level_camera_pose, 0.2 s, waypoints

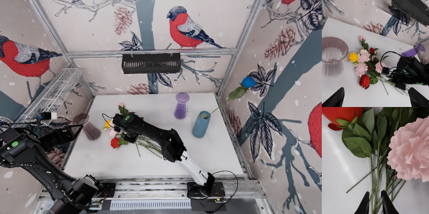R -191 781 391, -7 99 13, 32 -10 94, 21. L -422 536 322, 32 47 82, 89 -46 -9, 94. Camera 871, -2 77 64, 100 2 0
R452695348493599513532490594021 L394634331532547582589454491094

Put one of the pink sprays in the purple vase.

R451701350491598516532488594021
